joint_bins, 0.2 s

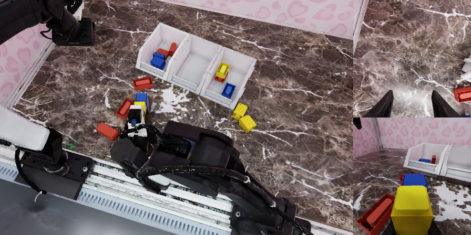R joints 83 136 55 65 66 14, 203 119 42, 95 28 -13, 28 -96 0, 32. L joints 2 83 65 -49 -6 -13, 336 334 151, 38 12 -92, 29 -96 0, 51. Camera -93 -75 714, 42 11 -90, 27 -96 1

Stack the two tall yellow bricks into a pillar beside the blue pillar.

128 129 128 130 127 127 122 128 128 128 128 128 128 144
